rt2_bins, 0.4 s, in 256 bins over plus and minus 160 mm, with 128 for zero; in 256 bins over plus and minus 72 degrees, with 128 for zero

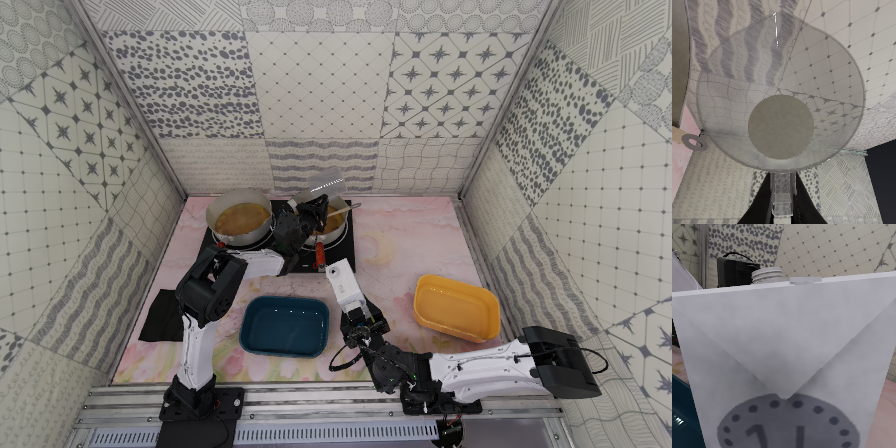R 172 -79 224, 95 31 -2, 31 -91 27, 50. L 512 -7 227, 85 -51 12, 3 27 96, 13. Camera -127 -21 890, 63 -2 -78, -2 -100 1

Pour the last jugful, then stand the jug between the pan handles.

0 128 128 128 128 128 128 238 122 133 96 180 147 131 255
